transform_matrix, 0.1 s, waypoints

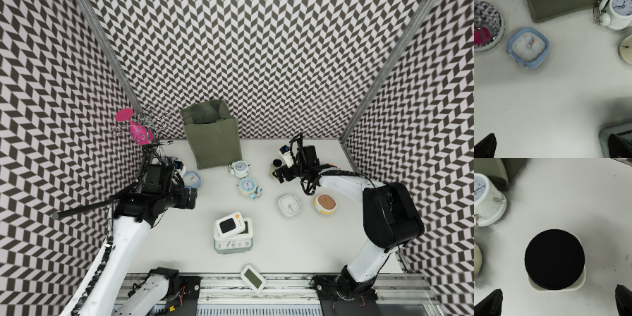R 452 -144 94, 57 38 -73, 55 -84 -1, 92. L 265 267 210, 55 -8 -83, -15 -99 0, 92. Camera -42 65 794, 63 1 -78, 0 -100 -1
right matrix: 0.612 0.549 0.569 0.452 0.398 -0.836 0.379 -0.144 0.683 -0.005 -0.730 0.094; gripper: 0.092
left matrix: 0.821 -0.146 0.552 0.265 -0.120 -0.989 -0.083 0.267 0.558 0.002 -0.830 0.210; gripper: 0.092

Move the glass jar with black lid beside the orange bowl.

right matrix: 0.573 0.583 0.576 0.476 0.411 -0.813 0.414 -0.126 0.709 -0.001 -0.705 0.082; gripper: 0.093
left matrix: 0.823 -0.150 0.548 0.265 -0.123 -0.989 -0.085 0.267 0.555 0.002 -0.832 0.210; gripper: 0.093
